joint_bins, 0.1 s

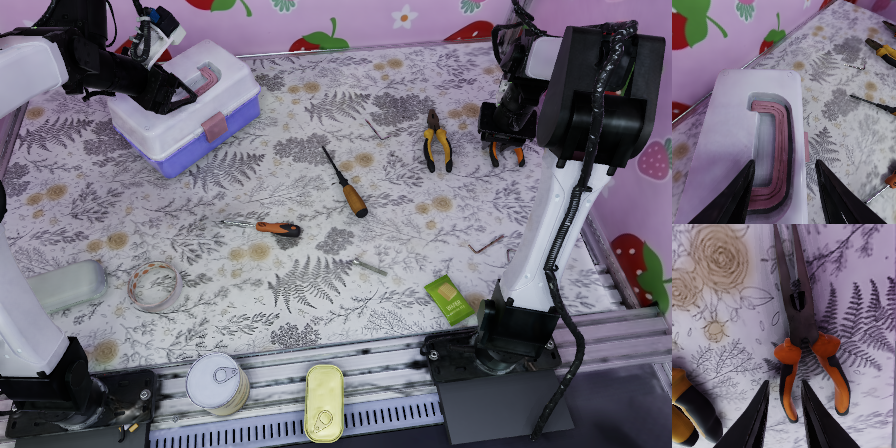R joints -18 122 85 -44 0 1, 405 -438 18, 14 -5 -99, -33 -94 0, 33. L joints -8 113 90 -31 27 31, 488 158 157, 46 -53 -72, -75 -66 1, 60. Camera -132 -45 697, 50 -6 -86, -12 -99 0

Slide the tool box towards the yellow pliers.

128 125 131 122 128 128 91 128 129 125 132 128 128 164
